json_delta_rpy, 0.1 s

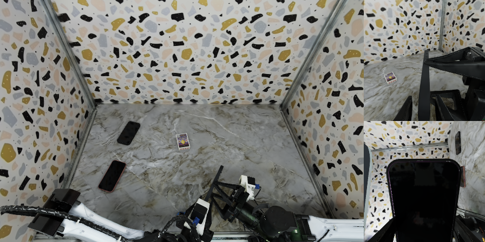R 111 -54 263, 63 78 0, -7 6 -100, 74. L 69 -16 276, 89 -44 -7, -45 -90 0, 27. Camera -138 62 889, 65 -1 -76, 0 -100 1

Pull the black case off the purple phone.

{"right": {"position": {"x": 0.2, "y": -0.3, "z": 1.0}, "rotation": {"roll": 0.3, "pitch": -0.1, "yaw": -0.3}, "grip": 0.67}, "left": {"position": {"x": 0.2, "y": -0.2, "z": -0.4}, "grip": 0.31}}
